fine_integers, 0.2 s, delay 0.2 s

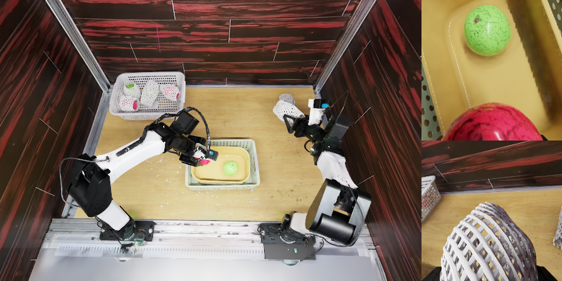R 398 -329 214, 84 46 -28, 34 -86 -37, 66. L 262 18 133, 6 -50 -86, -91 33 -26, 58. Camera -102 -33 916, 49 2 -87, 2 -100 -2
39847,-32924,21399,-21693,-1029,-14608,6605,26182,1796,13288,15526,-23682,6858,5833

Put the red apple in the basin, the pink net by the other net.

43469,-39400,17744,-23242,356,-17141,6181,27081,767,12266,16550,-23353,4673,5454
